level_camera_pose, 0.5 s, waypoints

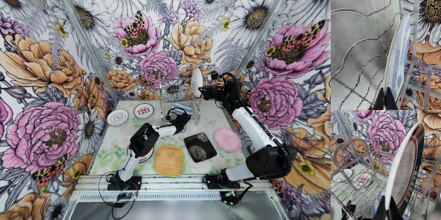R 227 410 530, -63 21 75, 77 11 62, 6. L 131 706 515, 17 53 83, 20 -84 50, 4. Camera 796, 0 76 65, 100 0 0
R557603383437521575577511562006 L533676379517553583520416550004

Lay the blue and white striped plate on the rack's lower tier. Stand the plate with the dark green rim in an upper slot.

R556604382437522575578512562021 L533677379517553583520416550019
